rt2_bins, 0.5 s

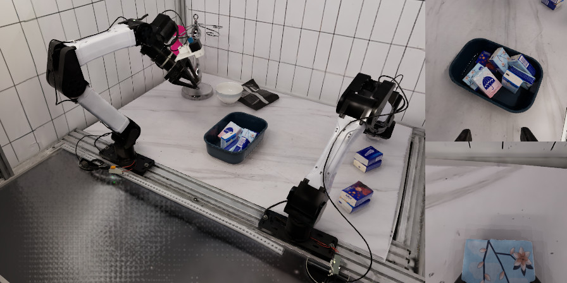R 599 -397 25, 74 2 -67, 2 -100 -1, 41. L 209 155 246, 32 -69 -65, -91 -42 0, 42. Camera -589 -391 718, 69 41 -59, 52 -86 1

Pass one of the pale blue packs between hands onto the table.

0 128 128 128 128 128 128 155 128 128 128 128 128 128 134
